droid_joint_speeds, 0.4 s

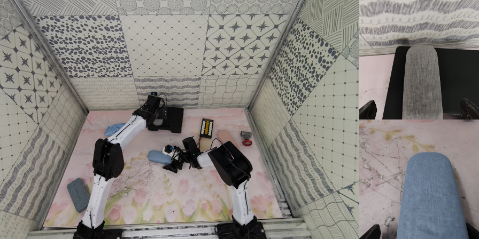R joints 29 121 56 23 -41 -30, 350 13 18, 17 84 -52, 98 -21 -3, 87. L joints -26 138 126 -29 -17 -13, 606 71 145, 76 -5 -65, -8 -100 -1, 90. Camera -79 -31 898, 63 -3 -77, -4 -100 1

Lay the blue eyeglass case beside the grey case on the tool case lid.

[0.00, 0.00, 0.00, 0.01, -0.02, 0.01, 0.07, 0.04, -0.52, -0.83, 0.18, -0.08, -0.14, 0.01]
